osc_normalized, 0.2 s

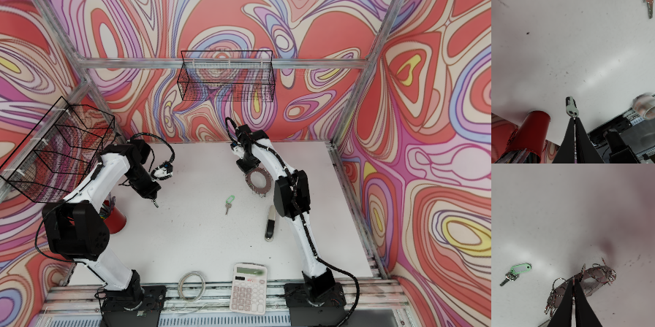R 479 -89 96, 20 8 -98, 62 -78 6, 2. L 313 275 153, -1 -7 -100, -66 -75 6, 1. Camera -121 -65 873, 63 -1 -77, -2 -100 0

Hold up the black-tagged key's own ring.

[0.015, 0.063, -0.087, 0.005, 0.001, 0.008, 1.00, 0.001, 0.001, -0.003, 0.000, 0.000, 0.000, 1.00]
